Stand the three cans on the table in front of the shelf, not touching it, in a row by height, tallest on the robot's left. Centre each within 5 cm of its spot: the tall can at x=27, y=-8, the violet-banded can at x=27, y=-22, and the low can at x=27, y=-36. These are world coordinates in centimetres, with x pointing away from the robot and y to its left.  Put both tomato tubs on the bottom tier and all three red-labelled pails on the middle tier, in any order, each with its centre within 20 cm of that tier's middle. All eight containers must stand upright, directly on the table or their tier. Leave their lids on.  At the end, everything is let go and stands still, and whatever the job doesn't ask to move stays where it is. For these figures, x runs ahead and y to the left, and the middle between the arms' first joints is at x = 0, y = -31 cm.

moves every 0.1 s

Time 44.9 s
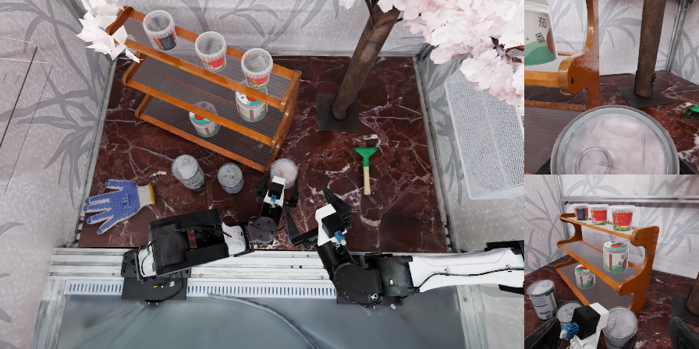C573 R523646279458505591591500542093 L517687306530502595595495470072

L505539500497492504490
L501538500497494504490
L500539499498496505490
L500536498498498505490
L499530497498499504490
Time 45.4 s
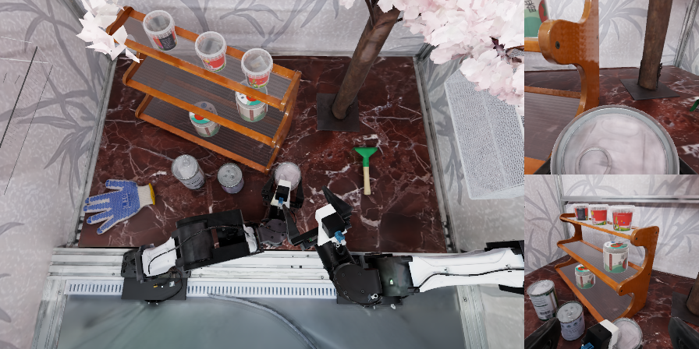C573 R523646279458505591591500542093 L520695306525503597597494475072

L498526498498499505490
L497526498498499506490
L496527499498500507490
L495529499497500508490
L495529500497500509490
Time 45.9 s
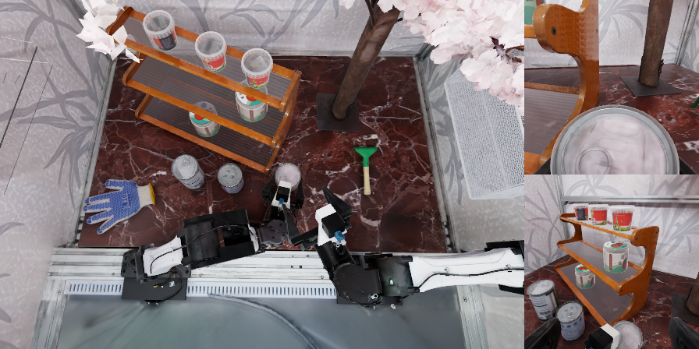C573 R523646279458505591591500542093 L520697306524503597597494476072

L495527500497500509490
L495526499497500508490
L496524498498500508490
L496523498498500508490
L496523499498500508490
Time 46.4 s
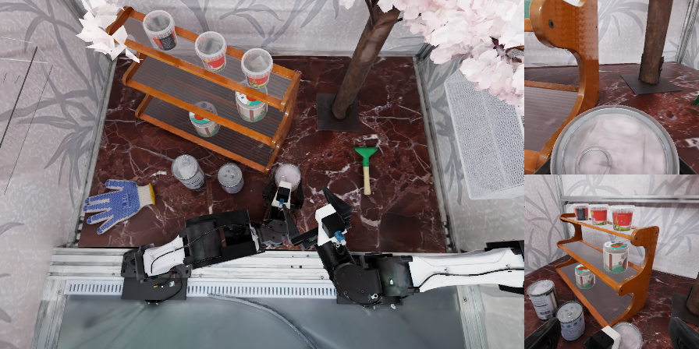C573 R523646279458505591591500542093 L520699306524504597597495476072

L495521499498500507490
L496518499498500506490
L497512499498500505490
L497507499499500504490
L497505499
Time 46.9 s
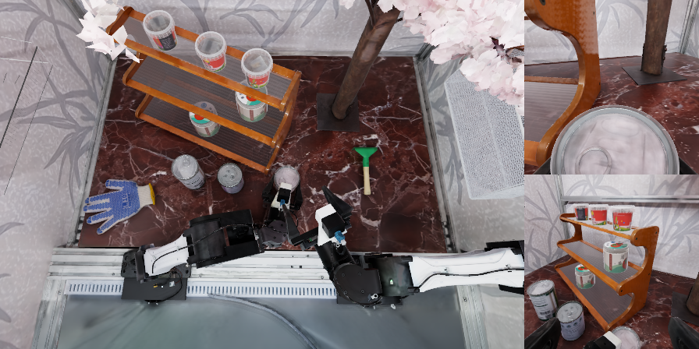C573 R523646279458505591591500542093 L520703306524506597597500476072

L498504500
L498503500
hold
hold
hold
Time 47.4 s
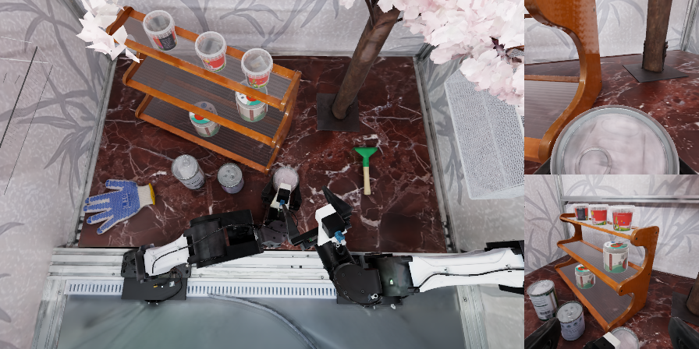C573 R523646279458505591591500542093 L519704306524507597597501476072

hold
L501504500
L501508500
L501507500500500500522
L501505500499500501522
L502505500499501502520
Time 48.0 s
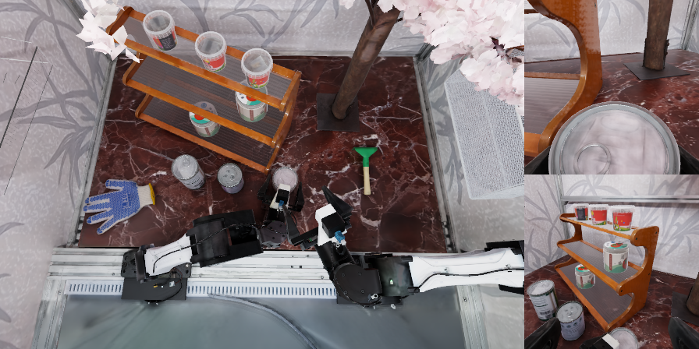C573 R523646279458505591591500542093 L519706306524507597597502476092

L502502501
L502500501
L502500500
L502500500
L495501490498499503500
L488502480497498506500
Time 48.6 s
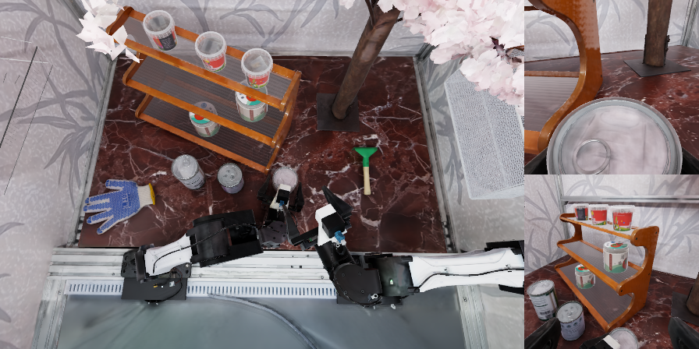C573 R523646279458505591591500542093 L518707305524508597597502476092

L485497467496499507500
L484492459495499509500
L487492469497499507500
L487482480496500503500
L486475487495503501500
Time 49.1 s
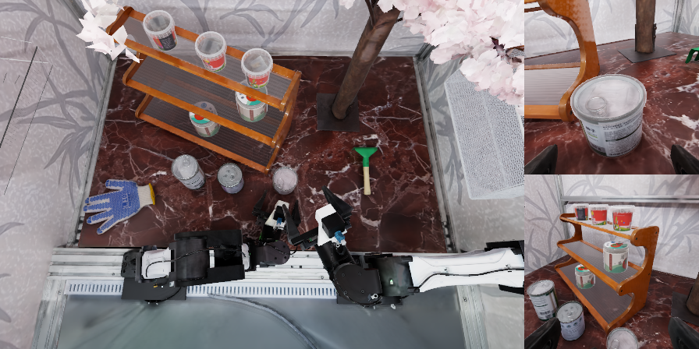C573 R523646279458505591591500542093 L514704292527516595595509472092

L478461504496505500500
L475451518497507499500
L469452529498508500500
L467455533499509502500
L468459530500511503500
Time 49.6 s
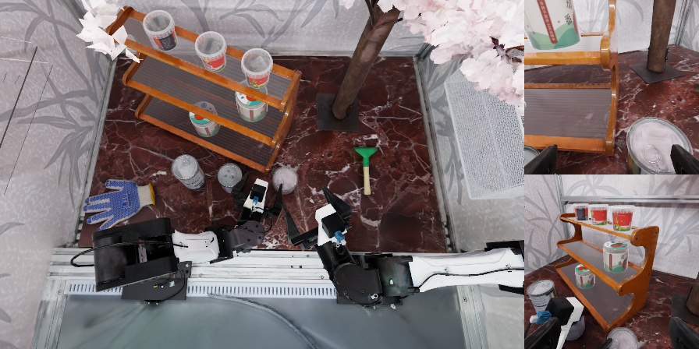C573 R523646279458505591591500542093 L501685302532518593594503467092

L470463528501512504500
L470466528502512504500
L471467527502512503500
L476460529504511500500
L481453530506510497500
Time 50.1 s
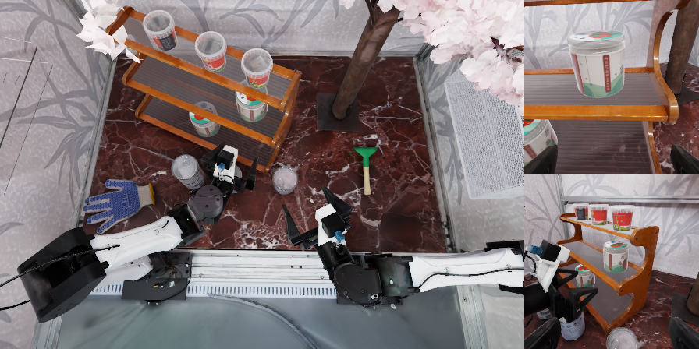C573 R523646279458505591591500542093 L485670318536515592593502463092

L494463529506509498500
L506471526506508498500
L511481520505507499500
L510485517505505499500
L506481515506503497500
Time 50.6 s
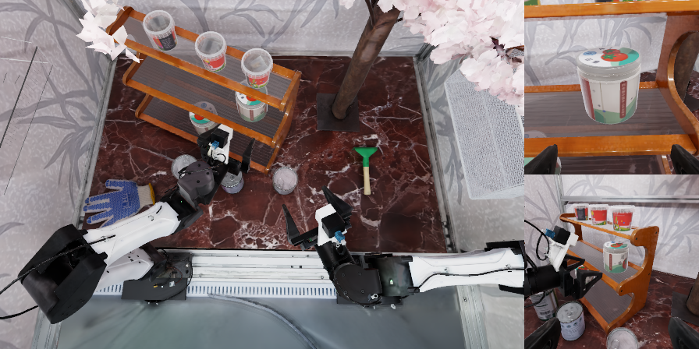C573 R523646279458505591591500542093 L485666327541515590591502458092

L504476513507502496500
L505475511507501495500
L505476511507500495500
L506479511507500496500
L505480511506499495500
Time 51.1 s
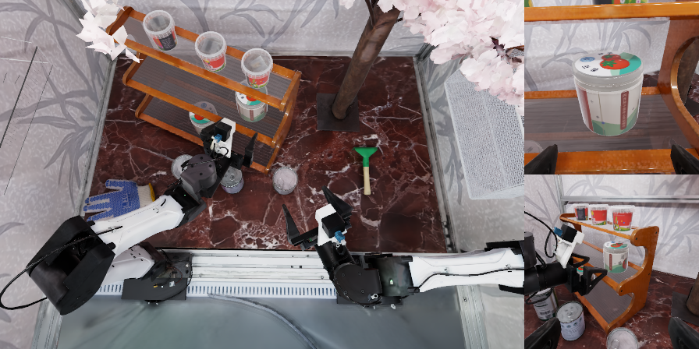C573 R523646279458505591591500542093 L487666331542515590591501458092

L505479511506499495500
L503477508506499495500
L501477506507499495500
L500478504506499495500
L499479504506499496500
